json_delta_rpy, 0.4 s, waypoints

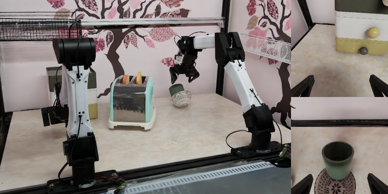R 580 -284 125, 53 -1 -85, -2 -100 0, 94. L 389 329 81, 92 6 -38, 8 -100 3, 94. Camera -784 407 488, 90 -33 -28, -34 -94 0

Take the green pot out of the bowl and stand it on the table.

{"right": {"position": {"x": 33.5, "y": 1.5, "z": -55.9}, "rotation": {"roll": -0.3, "pitch": 0.0, "yaw": -0.2}}, "left": {"position": {"x": 0.1, "y": 0.0, "z": 0.1}}}
